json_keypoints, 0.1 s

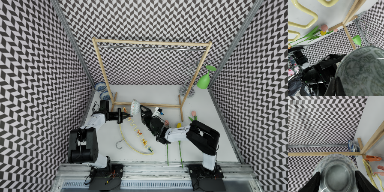R 341 91 196, 87 49 -2, -2 0 -100, 58. L 306 168 172, 21 -93 -29, 89 6 46, 5. Camera -108 72 902, 62 0 -78, 0 -100 0
{"right": {"points": [236.2, 32.8, 197.8, 341.6, 91.6, 234.9, 340.3, 91.3, 156.6]}, "left": {"points": [280.4, 279.7, 206.2, 316.5, 168.3, 177.2, 294.7, 166.9, 165.9]}}

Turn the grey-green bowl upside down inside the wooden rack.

{"right": {"points": [236.2, 32.8, 197.8, 341.6, 91.6, 234.7, 340.2, 91.4, 156.8]}, "left": {"points": [280.2, 279.7, 206.2, 314.3, 168.1, 176.2, 296.6, 167.0, 166.9]}}
